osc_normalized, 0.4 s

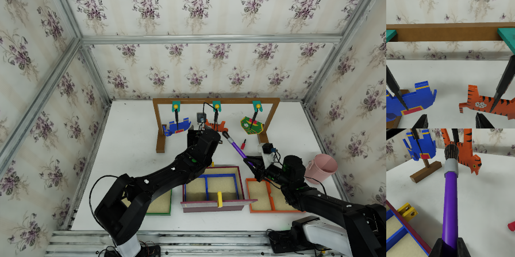R 292 -169 131, 73 63 -26, 59 -78 -22, 15. L 405 19 223, 96 -5 -28, -6 -100 -2, 46. Camera -109 95 891, 61 -6 -79, -10 -99 0

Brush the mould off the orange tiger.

[0.038, -0.202, 0.013, -0.188, -0.259, 0.039, 1.00, -0.087, -0.244, -0.034, -0.014, -0.148, -0.240, 0.05]
